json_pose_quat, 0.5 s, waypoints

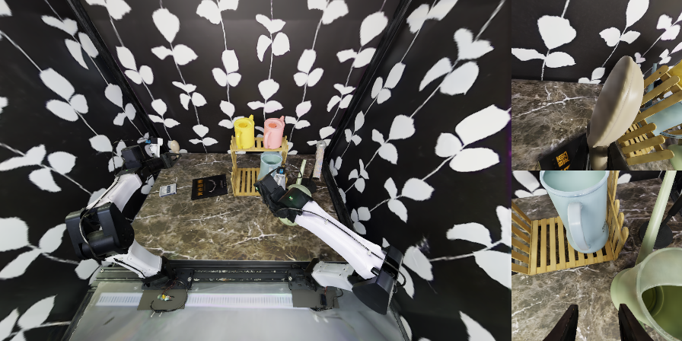R 291 -151 239, 71 -10 -70, -17 -98 -4, 40. L 487 328 254, 78 -54 -30, -35 -79 50, 15. Camera -55 -58 799, 64 -1 -77, 0 -100 1
{"right": {"position": [0.291, -0.151, 0.239], "rotation": [0.016, 0.918, -0.086, 0.387], "gripper": 0.040}, "left": {"position": [0.487, 0.328, 0.254], "rotation": [0.325, 0.807, -0.020, 0.493], "gripper": 0.015}}

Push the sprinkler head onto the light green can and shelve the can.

{"right": {"position": [0.186, -0.205, 0.227], "rotation": [0.051, 0.912, -0.141, 0.381], "gripper": 0.042}, "left": {"gripper": 0.000}}
